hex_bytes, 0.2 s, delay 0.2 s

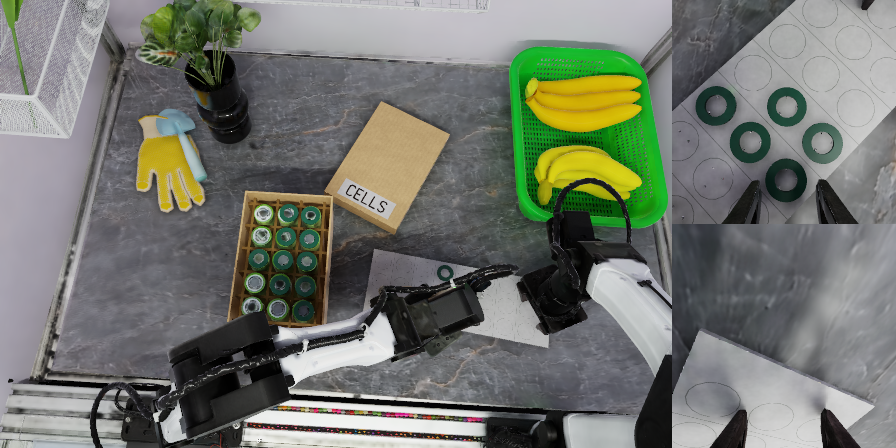R 360 883 155, -1 100 -9, 36 -9 -93, 49. L 186 868 148, 43 86 28, 56 -1 -83, 37. Camera 901, 0 94 34, 100 0 0

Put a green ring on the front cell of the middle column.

80080080080080080073F7E87FF8207FE7F67FF94D
